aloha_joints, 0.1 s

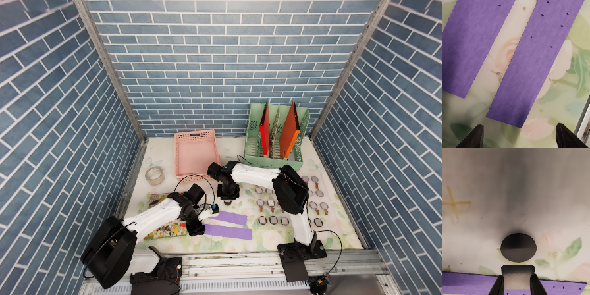R joints 48 118 89 -61 0 57, 257 -18 51, -1 -1 -100, -16 -99 1, 24. L joints -41 77 40 -45 16 35, 142 124 53, -8 -28 -96, -97 -21 14, 65. Camera -139 68 891, 66 -8 -75, -11 -99 1
[-0.712, 1.349, 0.706, -0.791, 0.271, 0.605, 0.71, 0.843, 2.055, 1.553, -1.062, 0.002, 0.997, 0.26]

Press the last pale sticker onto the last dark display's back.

[-0.728, 1.378, 0.666, -0.732, 0.253, 0.844, 0.72, 0.843, 2.055, 1.553, -1.062, 0.002, 0.997, 0.20]
